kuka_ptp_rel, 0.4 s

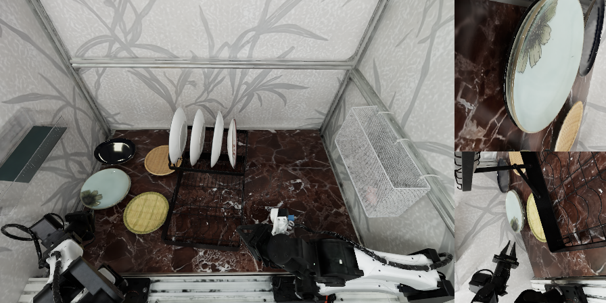R joints 84 34 43 -43 29 108, 105 -95 254, 56 67 -49, -32 -37 -87, 28. L joints 52 58 18 -6 34 -60, 232 445 93, 80 11 -59, 59 7 80, 18. Camera -114 -41 887, 63 -2 -78, -1 -100 1

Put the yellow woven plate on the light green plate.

R: GRIP(28.5)
L: PTP_REL {A1 12.18, A2 9.71, A3 3.79, A4 -19.61, A5 13.95, A6 35.29}
L: GRIP(27.4)
